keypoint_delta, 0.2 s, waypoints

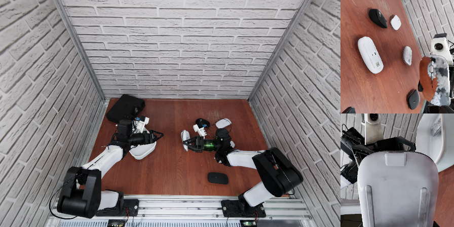R 88 711 381, -99 9 10, 11 96 26, 56. L -58 709 425, 88 33 35, 45 -82 -35, 83. Camera 881, 1 77 63, 100 -1 0

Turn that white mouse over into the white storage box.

R494483500508476500490462506 L521494501497440478541464484
